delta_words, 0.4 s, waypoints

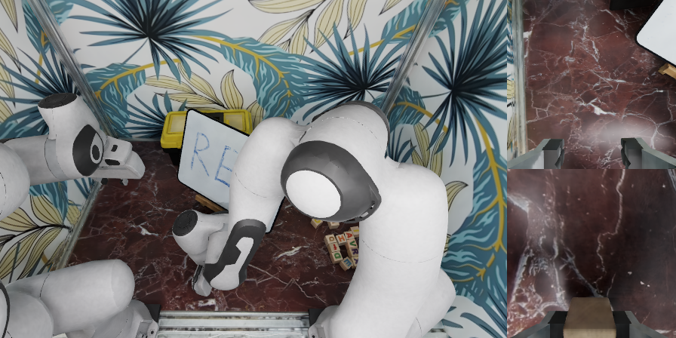R -94 850 275, 21 98 -5, 27 -1 96, 29. L -389 620 440, 0 100 0, 100 0 -2, 44. Camera 882, 1 79 62, 100 -2 0

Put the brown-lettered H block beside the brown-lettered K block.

R left 7 down 6 near 1 tipnear 1 tipleft 1 close 29 L right 0 close 1
